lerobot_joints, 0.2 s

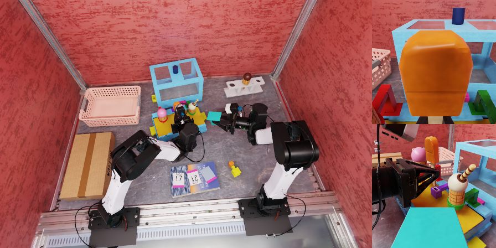R joints 1 104 37 52 -69 -14, 363 -146 138, 34 93 -11, 94 -34 2, 30. L joints -51 125 63 52 -65 -9, 418 26 126, 97 24 -6, 24 -97 0, 10. Camera -119 4 887, 53 -1 -85, -6 -100 -2
{"right_j1.pos": 0.7, "right_j2.pos": 104.4, "right_j3.pos": 37.5, "right_j4.pos": 52.4, "right_j5.pos": -69.3, "right_j6.pos": -13.5, "right_grip.pos": 34, "left_j1.pos": -50.8, "left_j2.pos": 124.6, "left_j3.pos": 62.9, "left_j4.pos": 52.0, "left_j5.pos": -64.9, "left_j6.pos": -8.9, "left_grip.pos": 11}

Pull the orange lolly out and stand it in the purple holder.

{"right_j1.pos": 0.7, "right_j2.pos": 104.4, "right_j3.pos": 37.5, "right_j4.pos": 52.4, "right_j5.pos": -69.3, "right_j6.pos": -13.5, "right_grip.pos": 21, "left_j1.pos": -50.2, "left_j2.pos": 123.8, "left_j3.pos": 63.7, "left_j4.pos": 46.4, "left_j5.pos": -63.0, "left_j6.pos": -12.7, "left_grip.pos": 0}
